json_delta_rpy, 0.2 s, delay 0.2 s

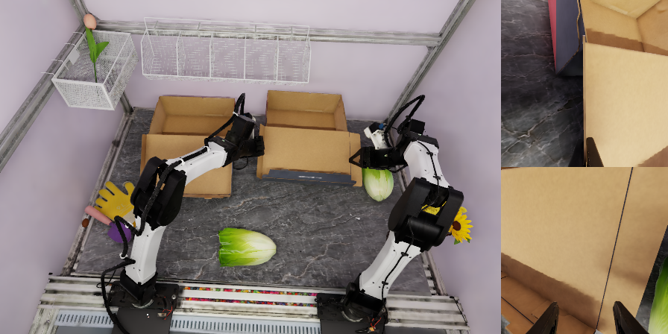R 443 -350 136, 38 50 -78, 25 -87 -43, 50. L 496 -15 113, 57 -47 -67, -15 -86 48, 2. Camera -118 4 908, 55 1 -83, 5 -100 2

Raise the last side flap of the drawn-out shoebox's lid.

{"right": {"position": {"x": 0.8, "y": -0.2, "z": 0.2}, "rotation": {"roll": 0.1, "pitch": 0.0, "yaw": -0.3}, "grip": 0.54}, "left": {"position": {"x": -10.5, "y": 4.7, "z": 0.3}, "rotation": {"roll": 6.4, "pitch": -0.3, "yaw": 1.8}, "grip": 0.01}}
